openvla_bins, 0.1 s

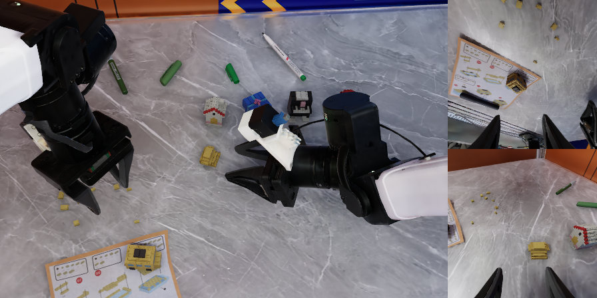R 24 22 756, -88 -2 48, 31 -79 53, 46. L -148 55 644, 19 67 71, 63 -64 44, 46. Camera 703, 2 -54 -84

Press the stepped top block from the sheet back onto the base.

128 132 125 127 128 128 131 128 128 128 128 128 128 131
